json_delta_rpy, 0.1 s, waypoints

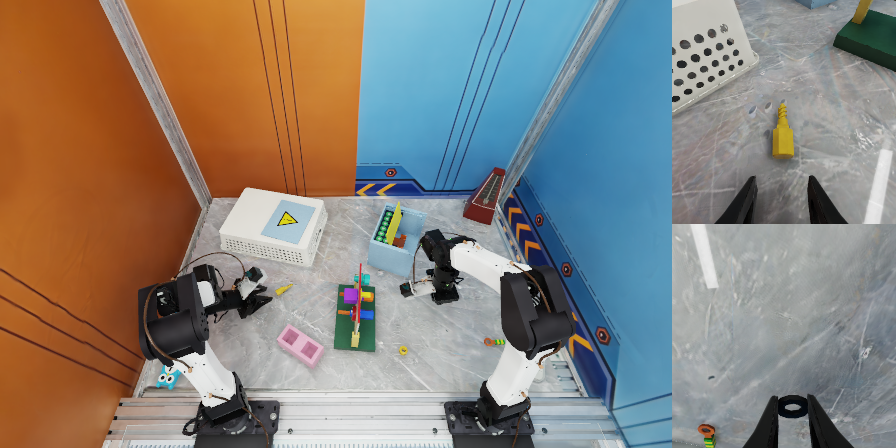R 300 -241 46, -2 -12 -99, 100 7 -3, 24. L 318 282 32, 43 -72 -55, -85 -53 2, 39. Camera -127 61 900, 64 0 -77, 0 -100 0

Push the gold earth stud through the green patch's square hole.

{"right": {"position": {"x": 2.5, "y": 0.4, "z": 12.7}, "rotation": {"roll": 0.7, "pitch": -1.2, "yaw": -0.4}, "grip": 0.00}, "left": {"position": {"x": -0.3, "y": 0.0, "z": -0.1}, "rotation": {"roll": -0.1, "pitch": -0.1, "yaw": -0.2}, "grip": 0.42}}
